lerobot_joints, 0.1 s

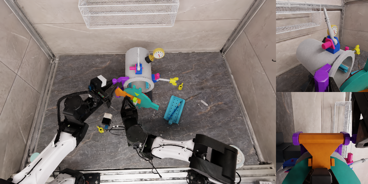R joints 67 110 54 58 56 -91, 313 70 204, 98 19 1, -1 0 100, 22. L joints -16 72 36 34 26 4, 361 117 276, 73 -68 -2, -68 -73 -4, 17. Camera 33 30 838, 45 -2 -89, -4 -100 0
{"right_j1.pos": 67.2, "right_j2.pos": 109.9, "right_j3.pos": 54.1, "right_j4.pos": 57.8, "right_j5.pos": 56.1, "right_j6.pos": -91.4, "right_grip.pos": 24, "left_j1.pos": -16.0, "left_j2.pos": 71.8, "left_j3.pos": 36.0, "left_j4.pos": 34.1, "left_j5.pos": 25.8, "left_j6.pos": 3.8, "left_grip.pos": 19}

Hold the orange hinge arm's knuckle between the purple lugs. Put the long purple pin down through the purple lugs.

{"right_j1.pos": 67.0, "right_j2.pos": 108.4, "right_j3.pos": 53.6, "right_j4.pos": 55.1, "right_j5.pos": 54.8, "right_j6.pos": -89.1, "right_grip.pos": 12, "left_j1.pos": -19.6, "left_j2.pos": 70.6, "left_j3.pos": 34.6, "left_j4.pos": 30.6, "left_j5.pos": 16.3, "left_j6.pos": 2.2, "left_grip.pos": 17}
